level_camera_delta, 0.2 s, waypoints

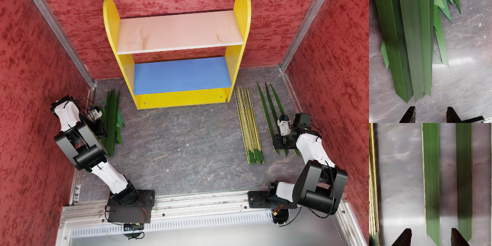R 422 916 391, 0 95 32, 100 -1 2, 37. L -401 867 412, 28 96 -2, 96 -28 8, 30. Camera 968, -2 88 48, 100 2 0

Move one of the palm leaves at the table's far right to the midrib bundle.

R498502503501497502501 L500500500501501500501
